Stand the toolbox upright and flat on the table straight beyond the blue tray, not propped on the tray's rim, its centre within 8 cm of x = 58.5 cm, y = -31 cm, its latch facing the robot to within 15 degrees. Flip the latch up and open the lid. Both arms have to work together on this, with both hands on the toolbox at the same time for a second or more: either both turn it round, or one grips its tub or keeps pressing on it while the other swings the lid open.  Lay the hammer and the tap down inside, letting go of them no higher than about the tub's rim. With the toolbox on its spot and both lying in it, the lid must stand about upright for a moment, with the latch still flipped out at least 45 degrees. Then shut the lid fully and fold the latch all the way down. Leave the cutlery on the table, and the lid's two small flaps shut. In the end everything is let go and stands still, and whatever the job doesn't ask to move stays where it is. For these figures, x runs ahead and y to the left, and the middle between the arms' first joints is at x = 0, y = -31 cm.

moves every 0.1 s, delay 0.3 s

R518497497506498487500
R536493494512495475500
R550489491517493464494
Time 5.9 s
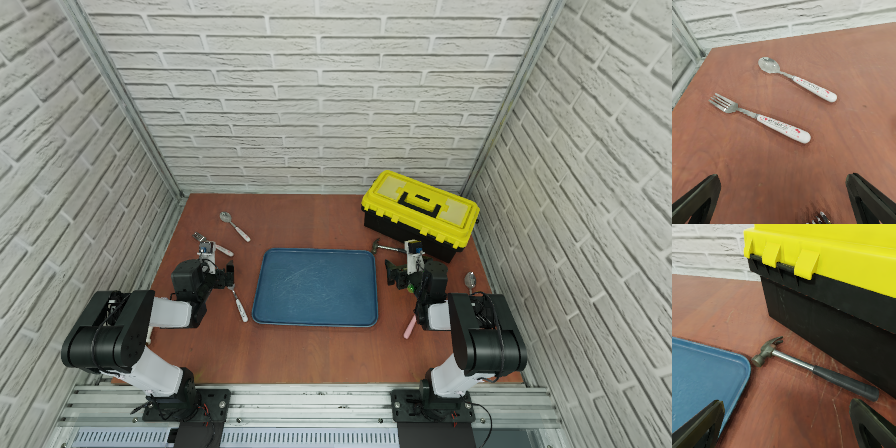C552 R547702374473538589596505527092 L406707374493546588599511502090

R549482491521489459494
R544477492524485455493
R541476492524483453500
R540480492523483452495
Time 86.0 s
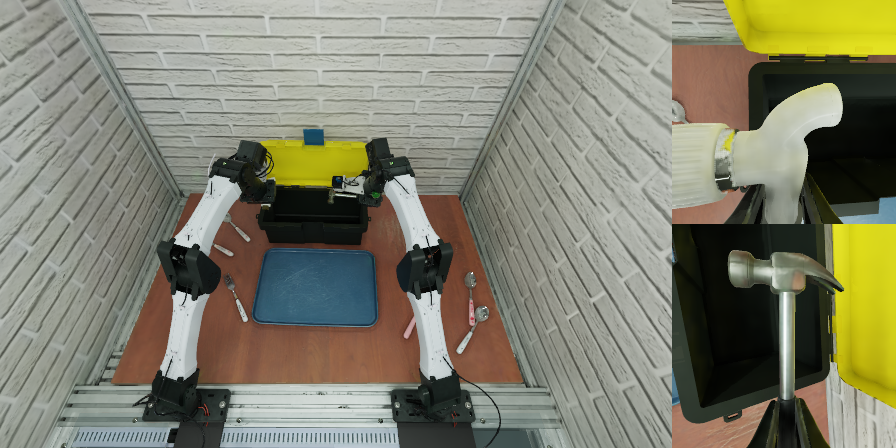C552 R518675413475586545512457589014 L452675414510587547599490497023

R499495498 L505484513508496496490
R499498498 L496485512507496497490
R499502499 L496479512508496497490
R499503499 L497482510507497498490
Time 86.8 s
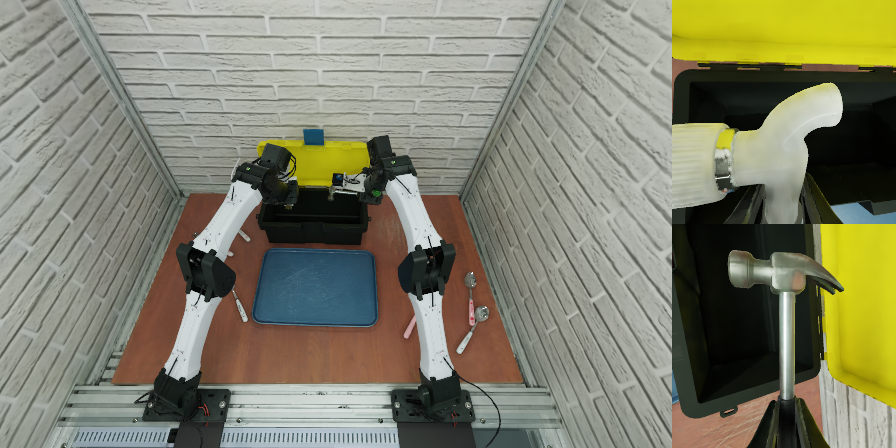C552 R518673413474585546512455589014 L464674416516583554599484497023

R499497501 L500493498
R499497501 L500504498
R499497501 L499509496497501501490
R500498501 L500507497
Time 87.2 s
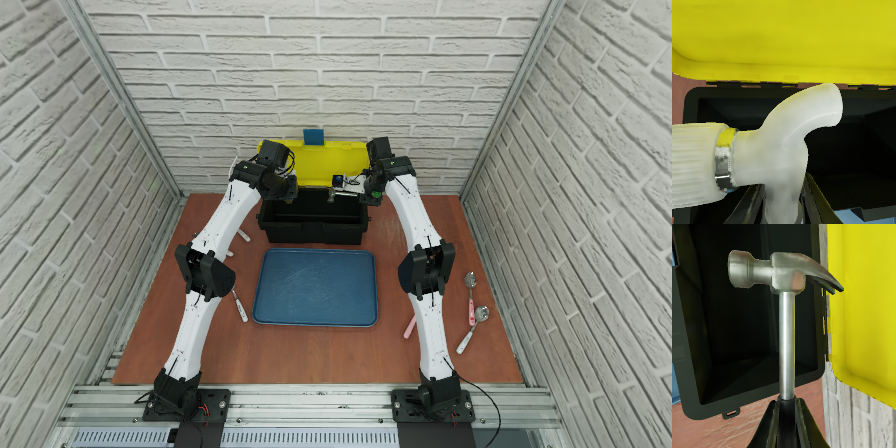C552 R518674413474585546511456589014 L464669417516580558598482497023

L500505498
R500503499 L501494500
R500504499 L501493501
R500504499 L501493500
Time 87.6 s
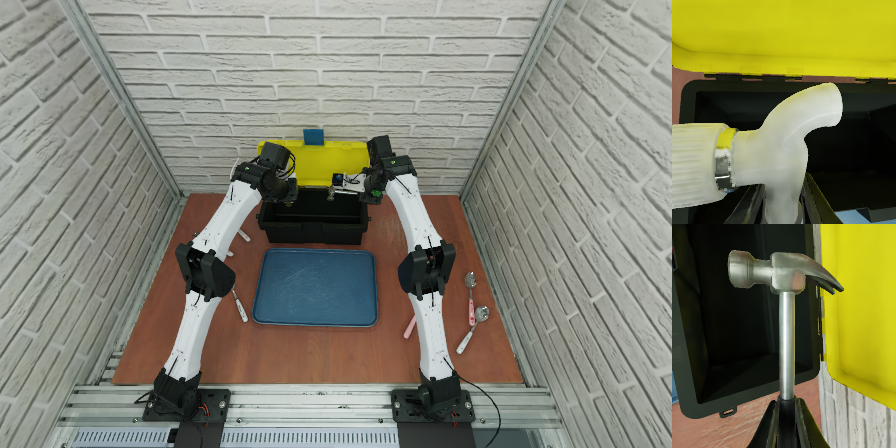C552 R518672413473584547511454588014 L464673416515583554599484497023

R501504499 L501493500
R500504499 L501493500
R500504499 L501494500
R500504499 L500496500
R501504500 L500498500
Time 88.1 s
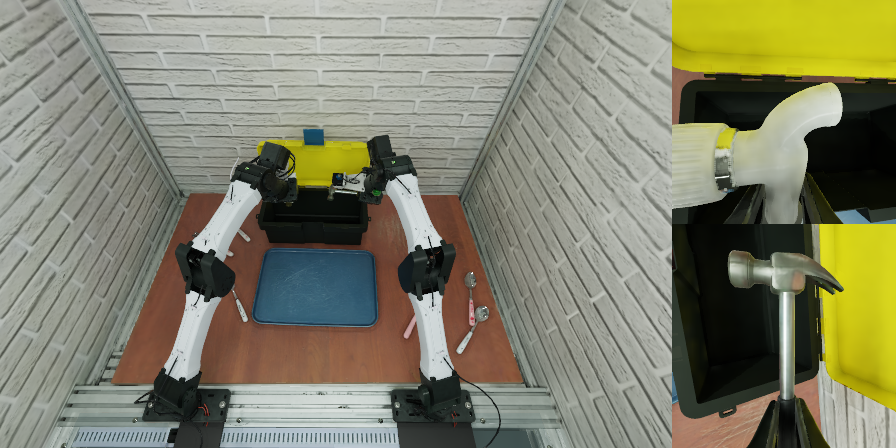C552 R518672413473584547511454588014 L464672416516582555599483497023

R500504500
R500503500
R500503500
R500503501
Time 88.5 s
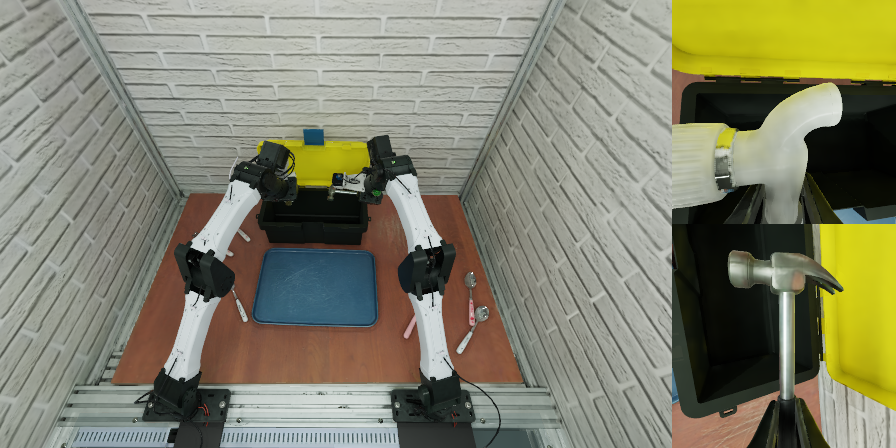C552 R518672413473584547511454588014 L464672416516582556598483497023

R500502501
R500502501 L500502500
R500502501 L500509500498499501490
R500502501 L500516501497499501490
R499502501 L501530503495499502490
R500502501 L501543505492499503490
R500502501 L502548507492499503490
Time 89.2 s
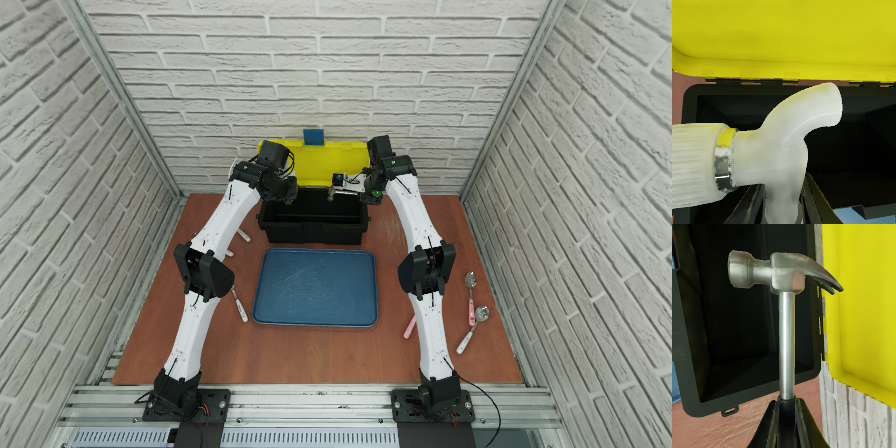C552 R518672413473584547511455588014 L464671416516581556598483497023

R500502501 L502554509492499503490
R500502500 L501556506491499503490
L501552505492499503490
L501547506493499502490
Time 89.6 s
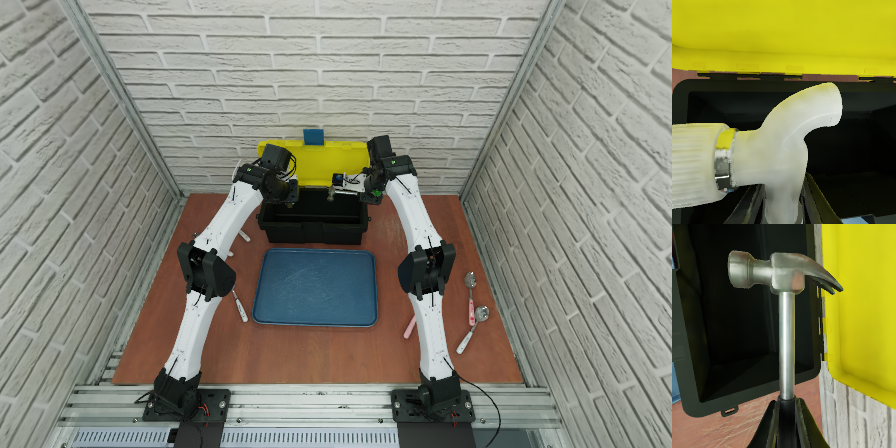C552 R518672413473584547511455588014 L465678418515584553599484497023

L501544506494499502490
L501543504495499502490
L501541503495499502490
L500535502495499502490
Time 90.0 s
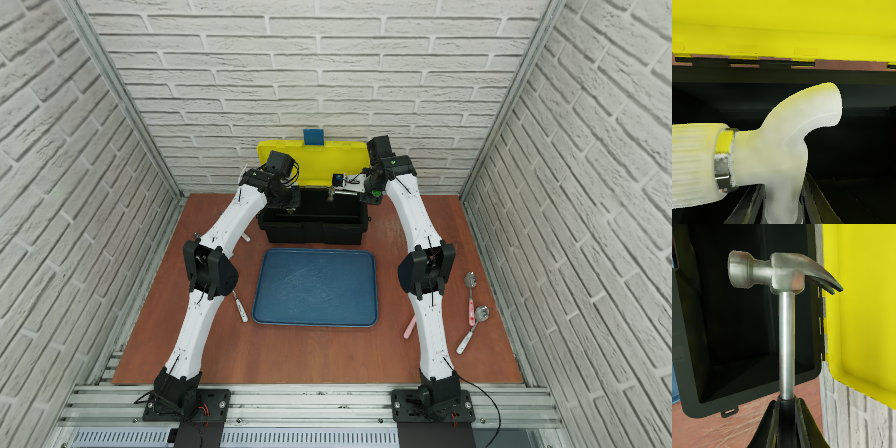C552 R518673413474584546511455589014 L465686419514586550599485498023

L501522504
R500498501 L501523505
R499497501 L501527504
R500496501 L500530502496499501490
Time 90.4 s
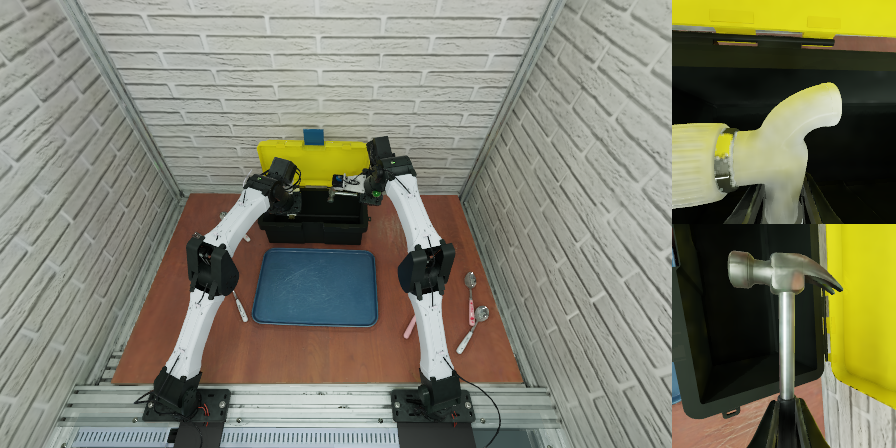C552 R518674412474585546511456589014 L465691419513587548599486498023

R500497500 L499528500496499501490
R500497500 L499526500496499501490
R500497500 L499522499496499501490
R500497500 L500515501
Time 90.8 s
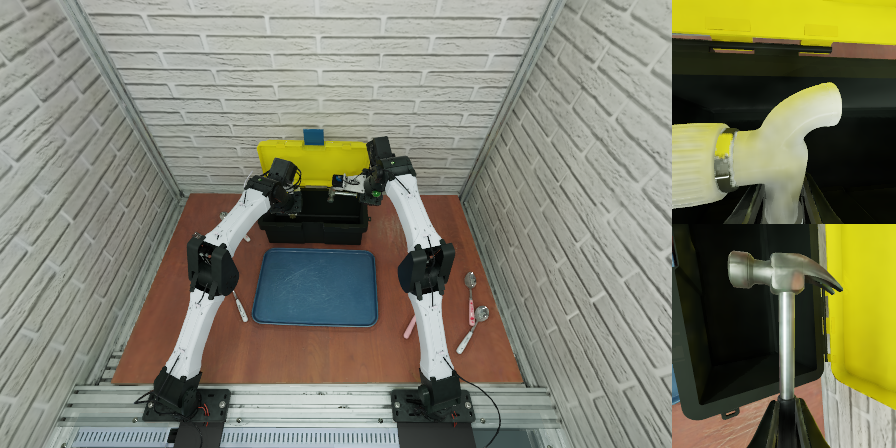C552 R518674413474585546511455589014 L465694420513587548599486498023

R500497500 L500515500
R500498500 L500515500
R500497500 L500515500
R500498500 L500514500
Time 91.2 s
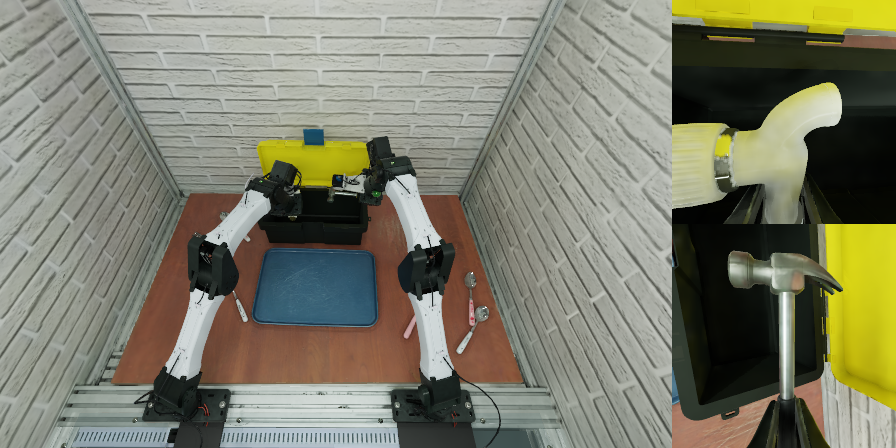C552 R518674413474585546511455589014 L465695420513587548599486498023

R500498500 L500512500
R500498500 L500506500
R500498500
R500498500 L500496500
R500498500 L500497500
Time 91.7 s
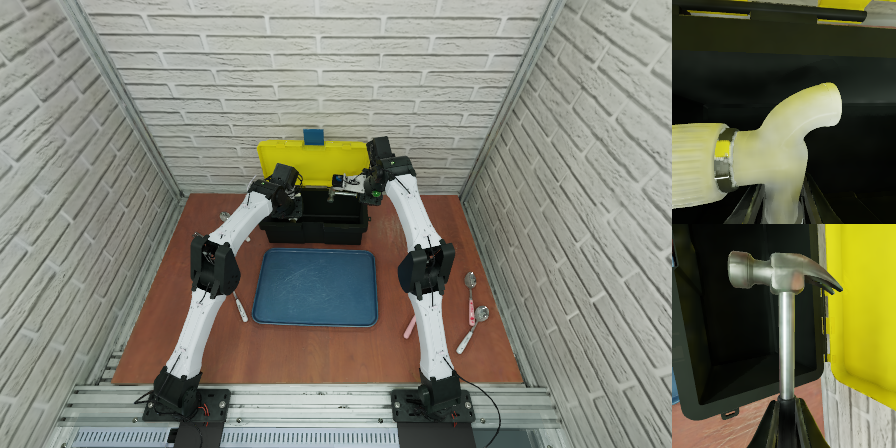C552 R518674413474585546511455589014 L465700420512588545599487499023

R500498500 L500498499
R500498500 L500498499
R500498500
R500498500
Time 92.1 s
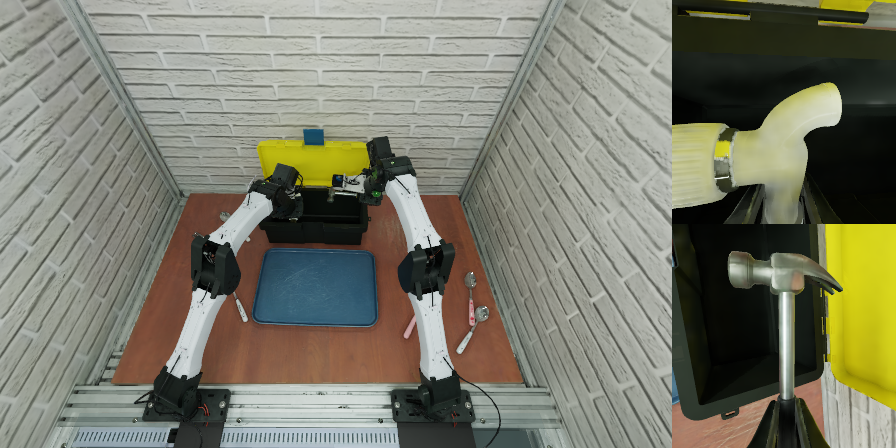C552 R518674413474585546511455589014 L465699420512588546599487499023

hold
hold
hold
hold
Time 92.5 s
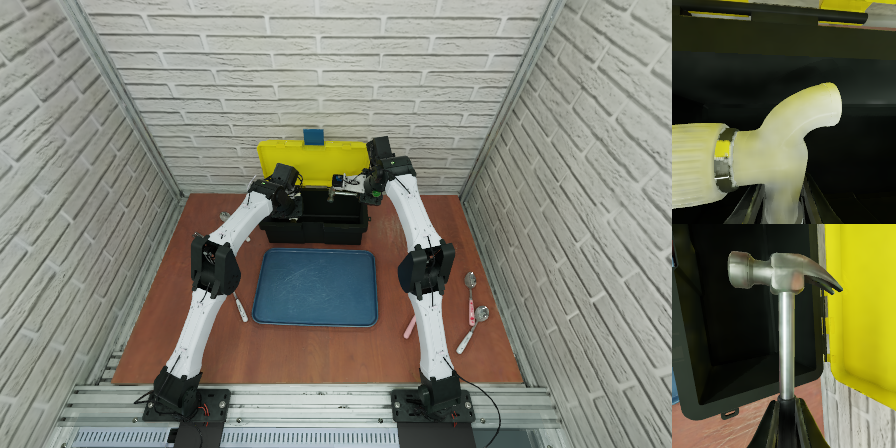C552 R518673413474585546511455589014 L465699420512588546599487499023

hold
L500499500501500500521
L500499500500500500521
L500500500500500500518
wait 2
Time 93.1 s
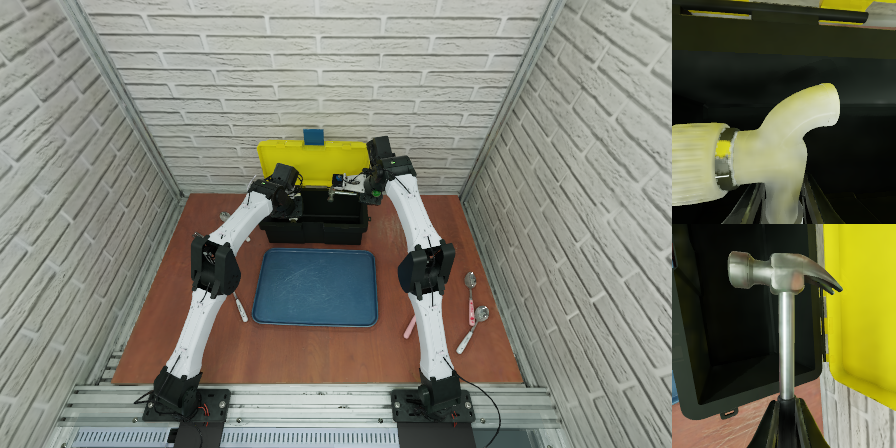C552 R518673413474585546511455589014 L465699420512588546599487499040

hold
hold
hold
L499480496501500500500
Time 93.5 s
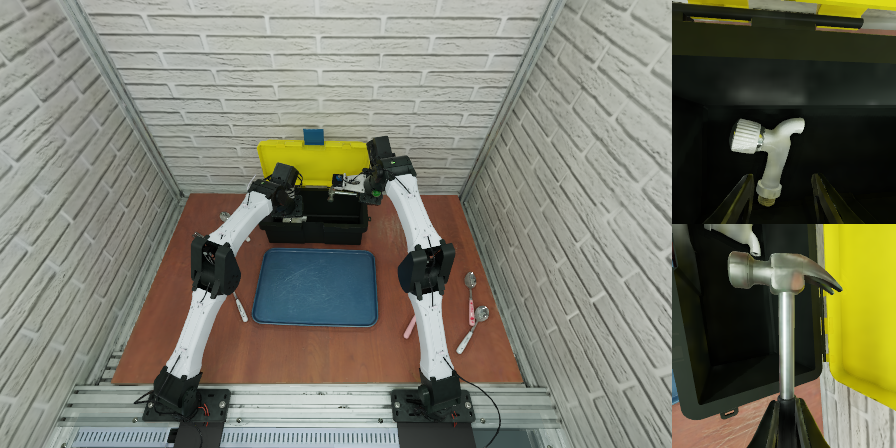C552 R518673413474585546511455589014 L465699420512588546599486499041

L499460494502500500500
L498440493506501498500
L499433493509501497500
L497454487505501499500
L498458488505501499500
L481467479498500501500
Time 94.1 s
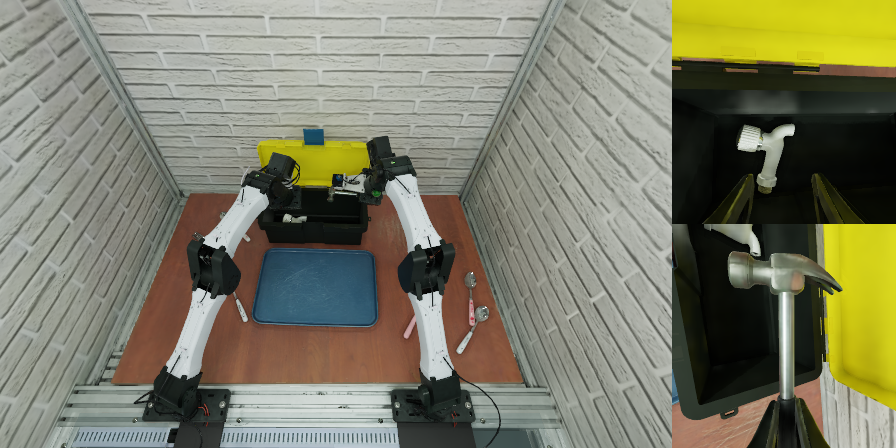C552 R518673413474585546511455589014 L465683420515584552599484498041

L463476468490500504500
R483501506503500501490 L448483458490500504505
R465503512507499501490 L440487454493501504505
R451505519511499502490 L441487452498502502515
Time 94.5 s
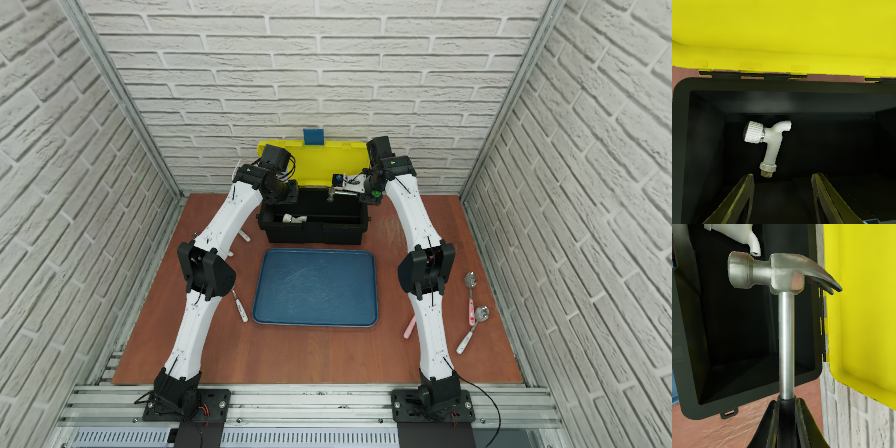C552 R518673413474584546511455589014 L459675414513586550599485500042

R439510523513498502490 L451477465506503499514
R456515521509499502490 L455479471508504498520
R478520518504501500490 L455486471507505498514
R496519516502502499490 L453490469505505499520
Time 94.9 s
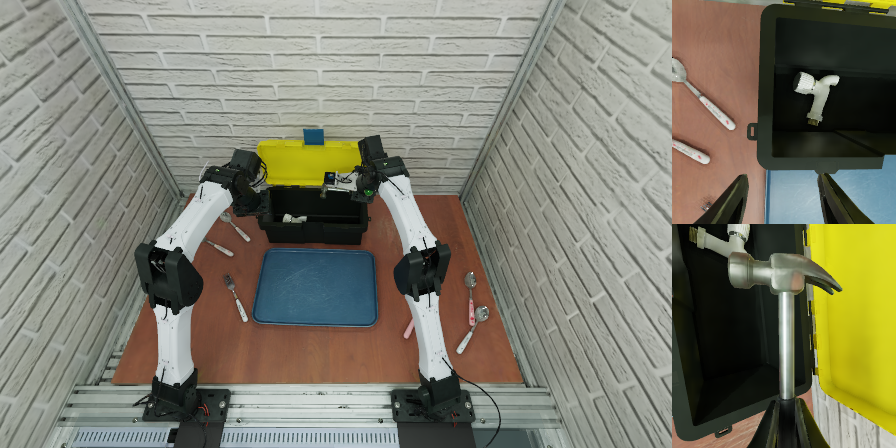C552 R507669415471579554511447584014 L439674399508591541599489504055

R504515515501503499490 L453491467505505499514
R503513512 L454490466505506499520
R501513511 L455491464504506499514
R500515508 L473492477504506500508
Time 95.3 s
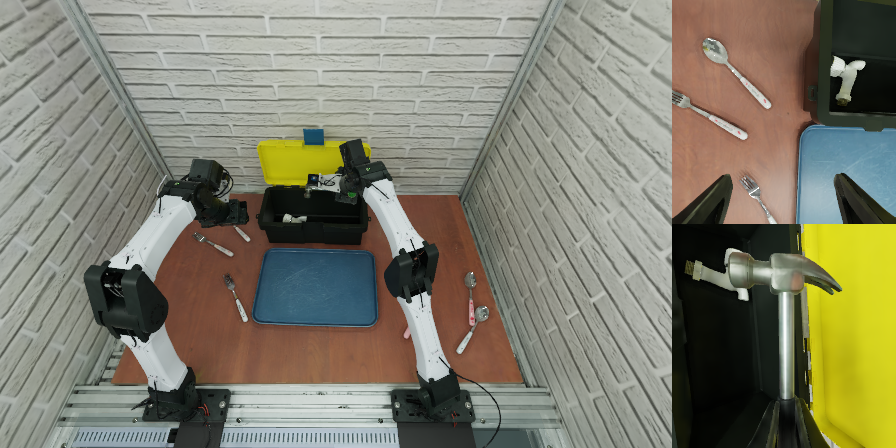C552 R500671416469577556510444582014 L421672387509590543599487505078

R499513505 L491495490503507500500
R500507502 L506499498501507500500
R500503500 L509502499500506499500
R500503499 L507502499500505499500
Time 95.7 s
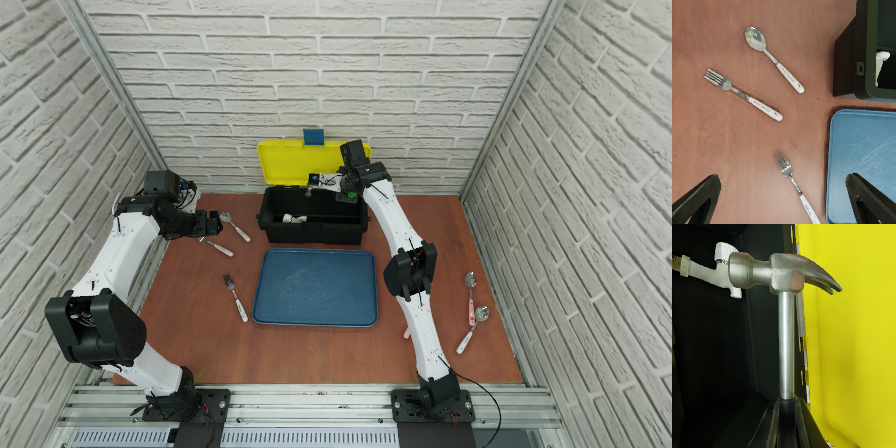C552 R501674419470577557511444582014 L407669378509588547599487506090

R500504499 L507502499500504499500
R500503499 L506502499500504500500
R500502499 L504502499
L502500500
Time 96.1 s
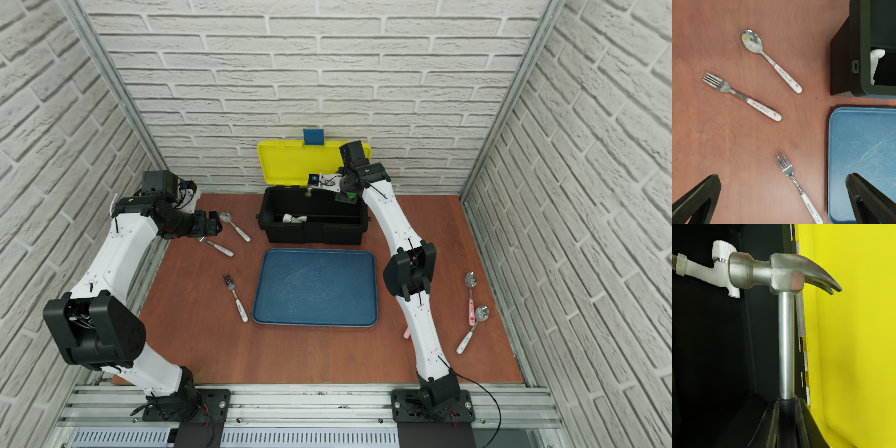C552 R500674419470577557511443582014 L408669378511588546599486502090

hold
hold
hold
hold
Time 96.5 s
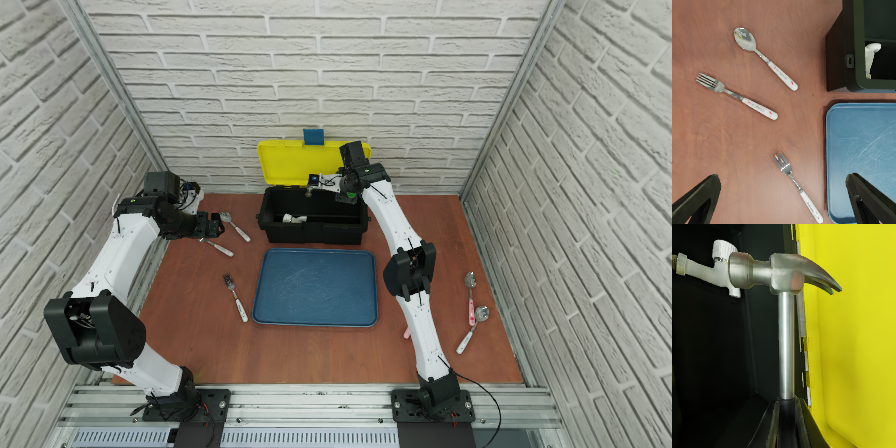C552 R500675419470577557511444582014 L410669378512588546599487500090

hold
R501498499
R501498499
R500498499
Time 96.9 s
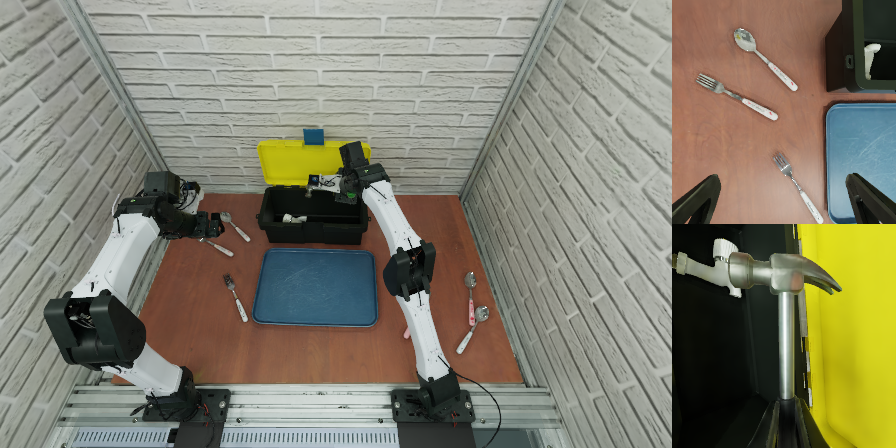C552 R500675419471577556511444582014 L410669378512588546599487500090

R500497500
R500497500
R500497500
hold
hold
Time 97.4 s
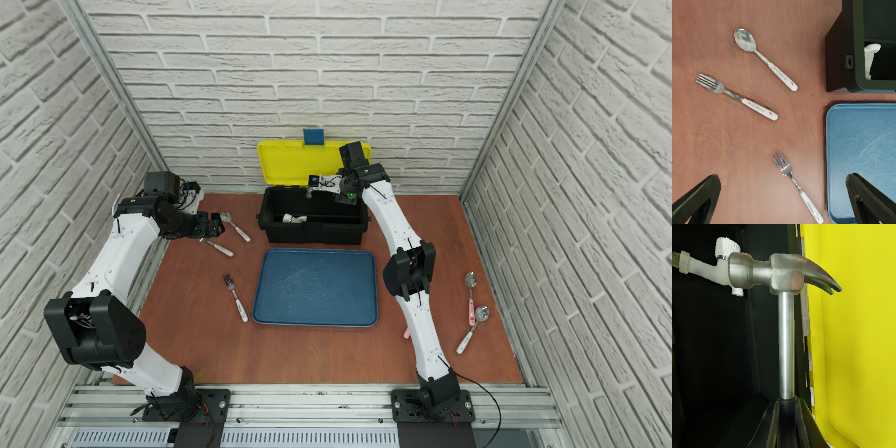C552 R501675419471577556511444582014 L410669378512588546599487500090

R500506501500500500490
R499514502498500499490
R498527503496500498490
R497532506496500498490
R497530506497500498490
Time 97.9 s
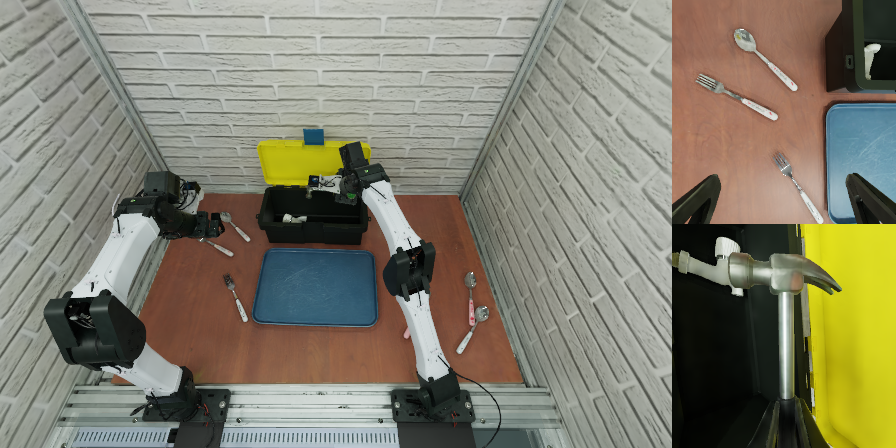C552 R501678419471579555510446583014 L410669378512588546599487500090

R497537507496499498490
R497537507497499498490
R497533507497499498490
R497533506498499498490
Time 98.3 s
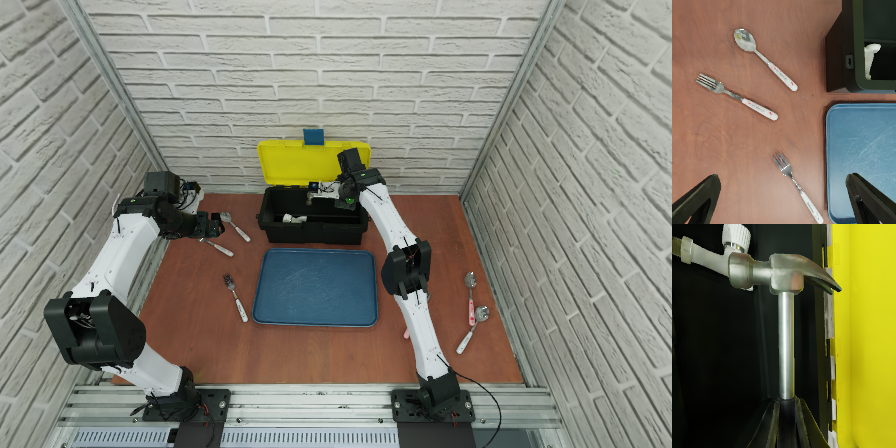C552 R500687420473582551509450586014 L410669378512588546599487500090

R497529506
R497522506500499499490
R497517506
R497514506
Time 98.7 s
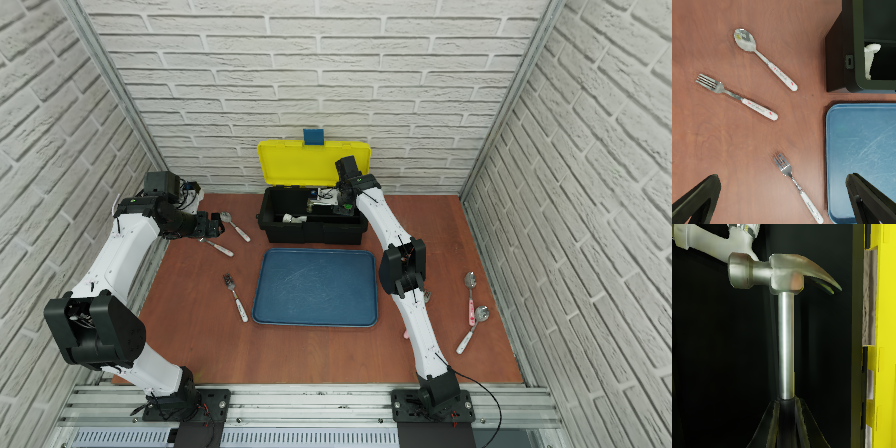C552 R500697421474584547508453588014 L410669378512588546599487500090

R497514504
R498514503
R498514503
R498513503
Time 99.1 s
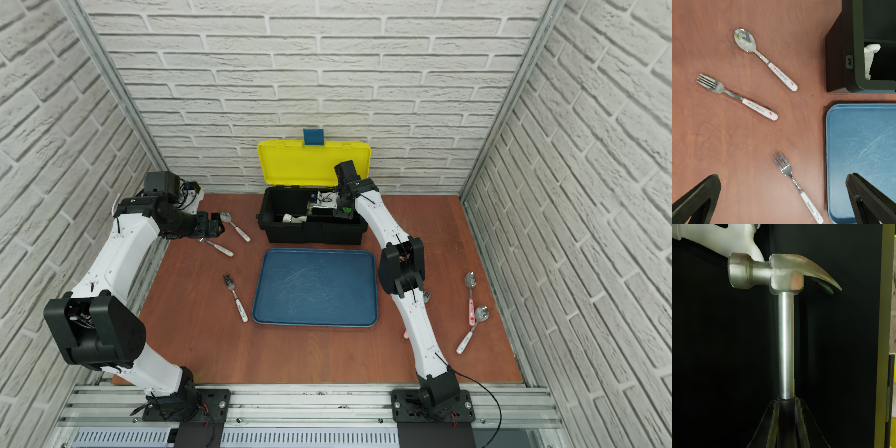C552 R499700422474584548509453588014 L410669378512588546599487500090

R498514502
R498513501
R499509501
R499504501
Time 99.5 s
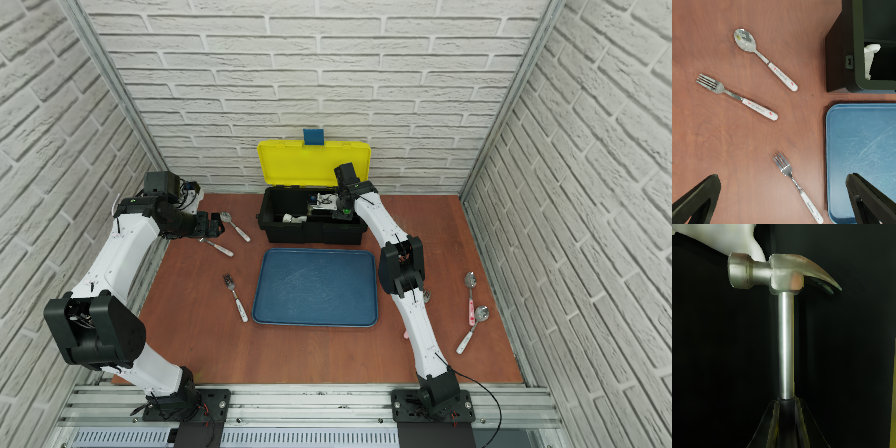C552 R499702422474584548509452587014 L410669378512588546599487500090

R499504501
R499505500
R499505500
R499505500
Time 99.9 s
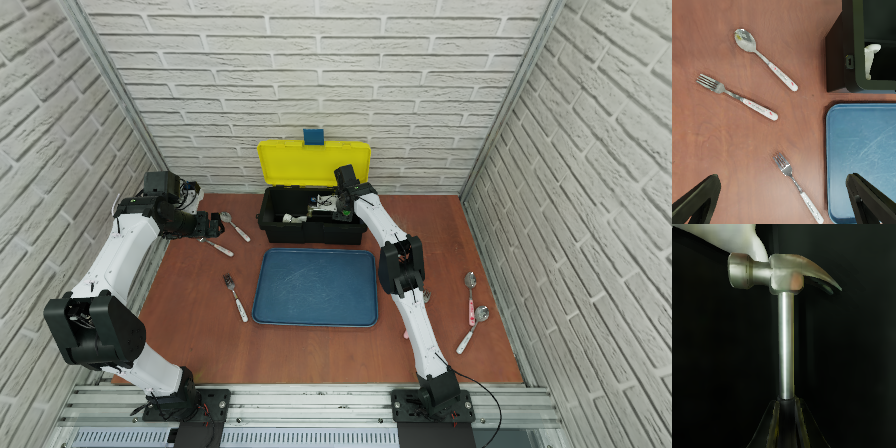C552 R499703423474584548509452587014 L409669378512588546599487500090

R499503500
R499503500
R500503499
R500503499
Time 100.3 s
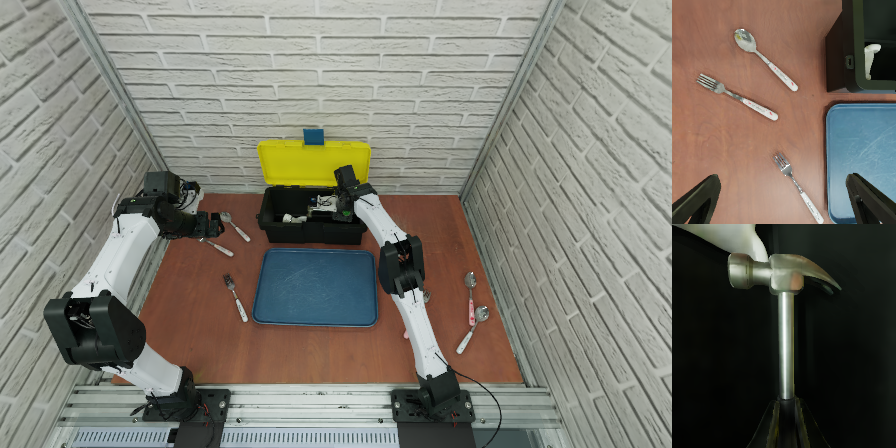C552 R499704423474583548508452587014 L409669378512588546599487500090

R500503499
hold
hold
hold
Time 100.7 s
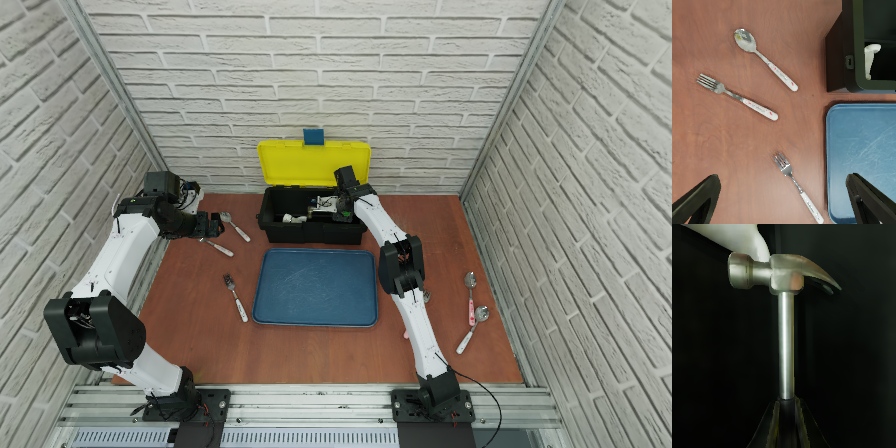C552 R499705423474584548508452588014 L409669378512588546599487500090

R500500501499500500521
R500499501499500500521
R500499500499500500518
R501503496
R502507494497500499500
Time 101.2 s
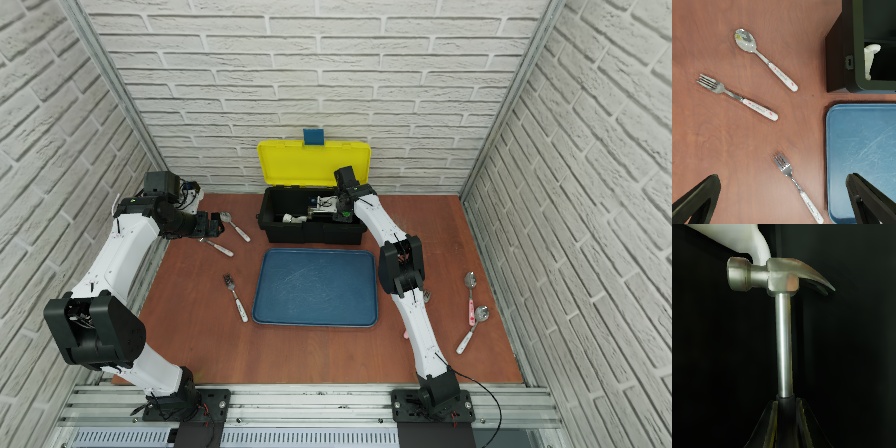C552 R499704424474583549508451587033 L409669378512588546599487500090

R502506495497500499500
R501506496
R501504496
R502486496
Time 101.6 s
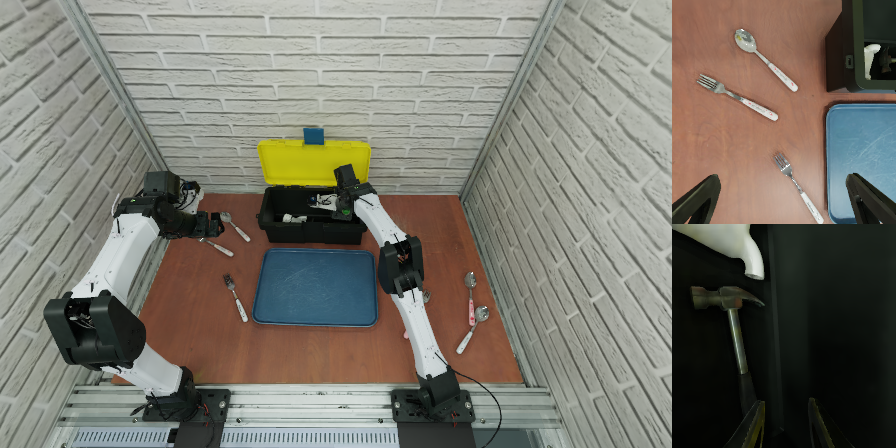C552 R499704424474583549508451587034 L409669378512588546599487500090

R503468494500500501500
R503450494504501502500
R503442493506501503500
R504437491507501503500
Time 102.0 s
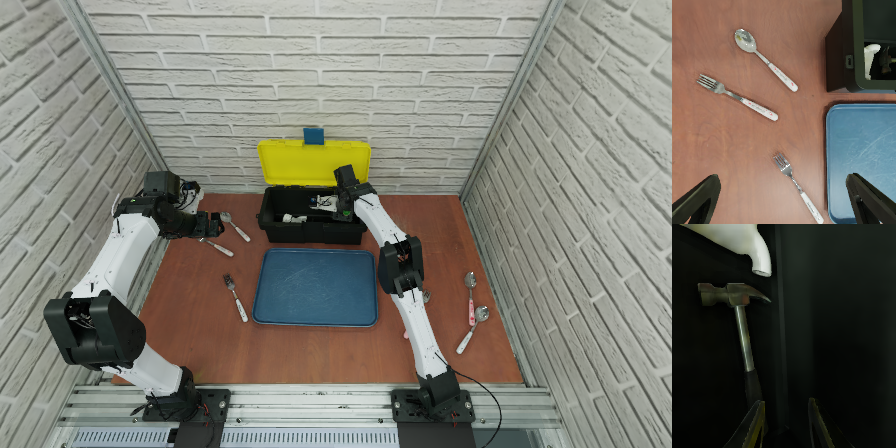C552 R499702422474584548507453588034 L409669378512588546599487500090

R504425493510501505500
R503422495512501506500
R503426496513501506500
R508424501517502502500
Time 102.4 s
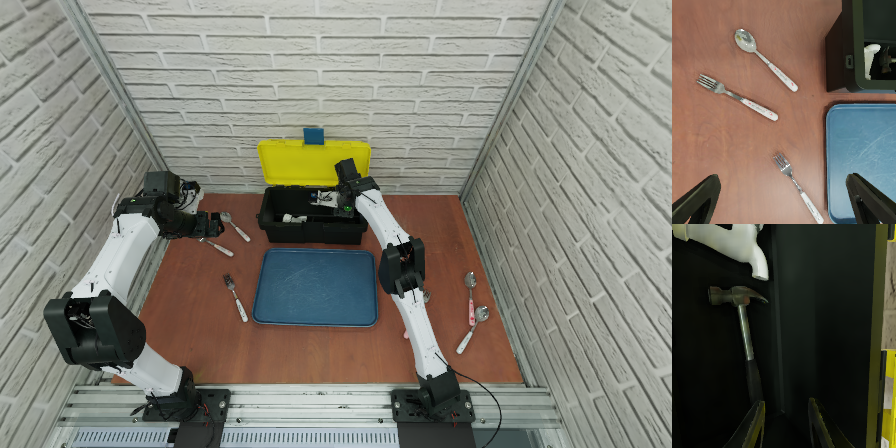C552 R500694421474584548508452587034 L409669378512588546599487500090

R513421506521502499500
R522417513527504494526
R528408519533505490526
R534409524539507488516
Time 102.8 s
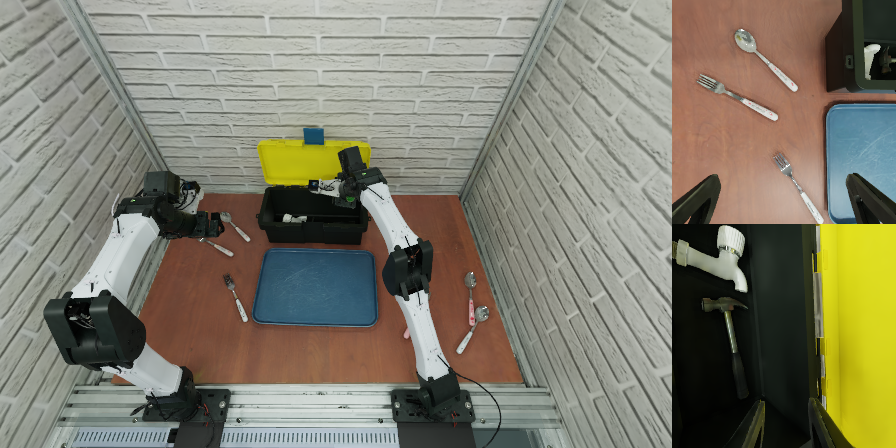C552 R501678420473578557509444582034 L409669378512588546599487500090

R538416526542510486500
R540439526542512485500
R538450530544514486500
R527455525536511491500
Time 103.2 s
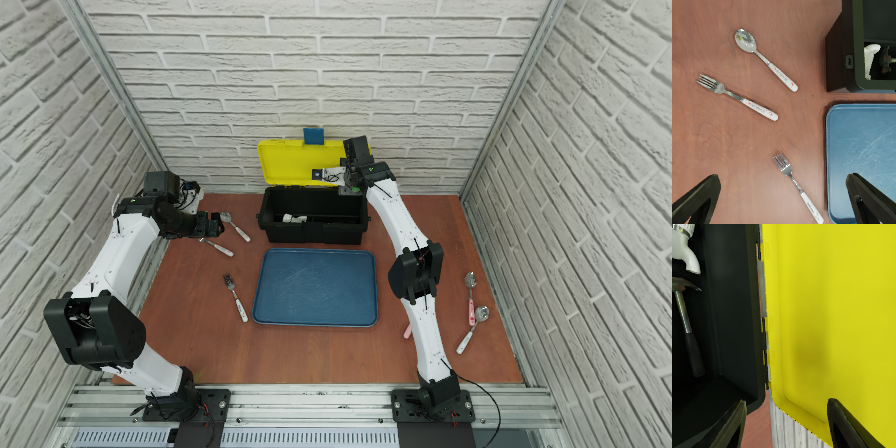C552 R509663425483564575503425566062 L409669378512588546599487500090

R517450519529508497500
R510443512523505501500
R507450506517503502500
R507460501513503501500
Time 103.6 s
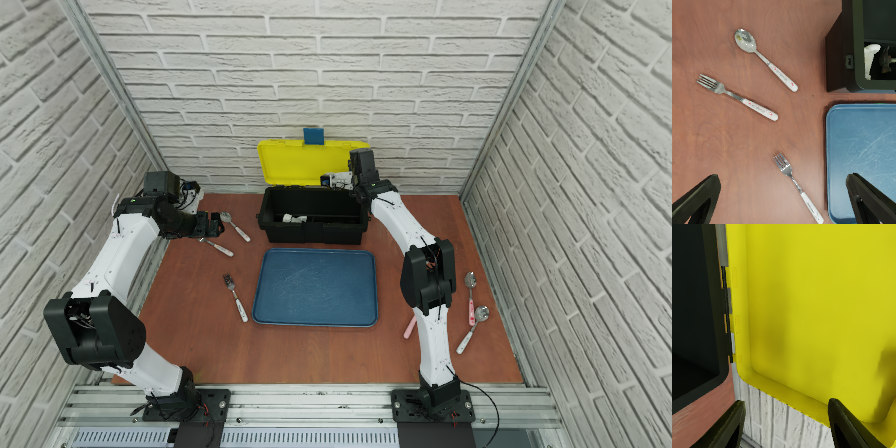C552 R517664432496546589496411546062 L409669378512588546599487500090

R507464499511503501500
R507468498509502502500
R505475498506501502500
R503486499503501501500
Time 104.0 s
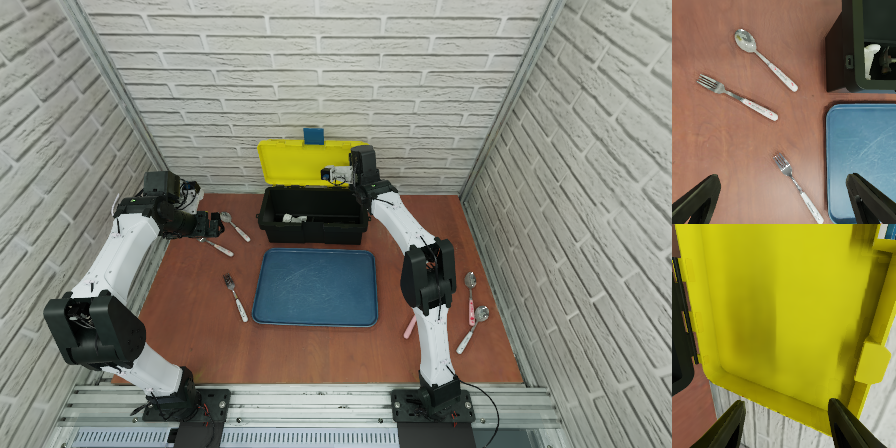C552 R517657434498536593497407536062 L409669378512588546599487500090

hold
R498506501
R498507501
R498507501
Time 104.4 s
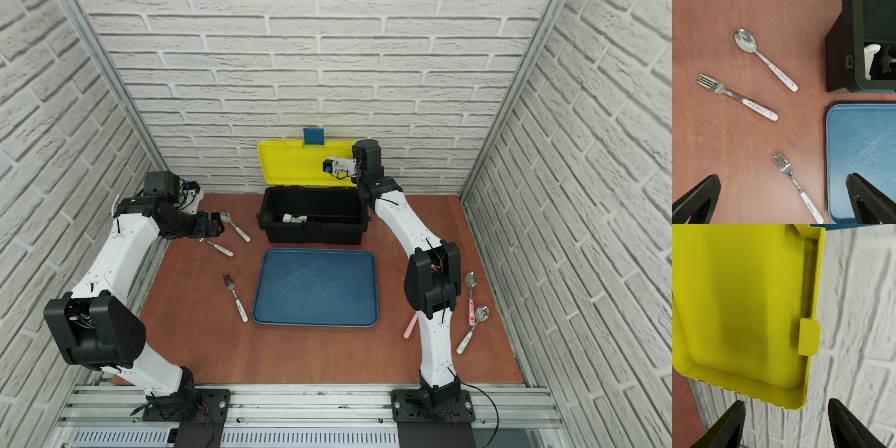C552 R519650433499531595499405531062 L409669378512588546599487500090

R498506501
R498506501
R498506501
R498506501
R499505502
R499506502
R499506502
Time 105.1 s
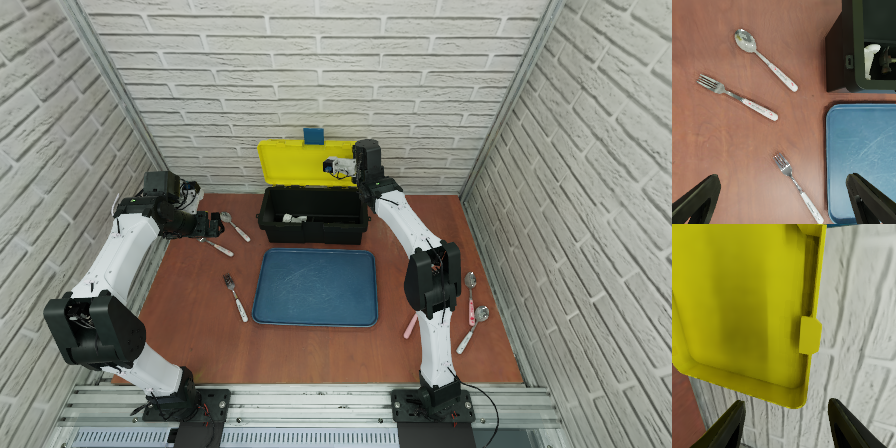C552 R519650433499531595499405531062 L409669378512588546599487500090

R499506501
R500505501
R500502500
hold
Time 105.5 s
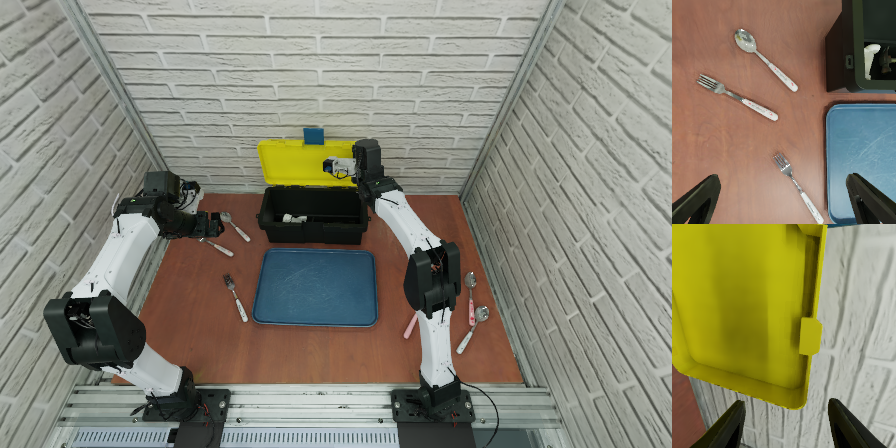C552 R519651434499532595499405532062 L409669378512588546599487500090

hold
R500501508
R500500516
R499500523
R501502524
